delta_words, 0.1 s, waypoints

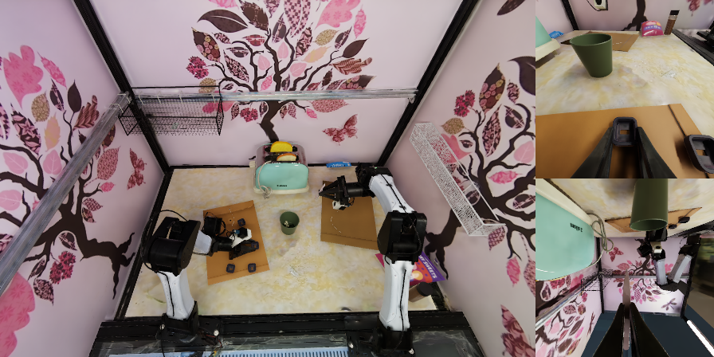R 211 700 528, -97 22 6, -6 0 -100, 9. L -67 885 395, 91 39 12, 13 0 -99, 30. Camera 907, 0 76 65, 100 0 0

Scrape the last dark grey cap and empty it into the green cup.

R up 1 tipaway 0 close 9 L tipnear 1 open 22
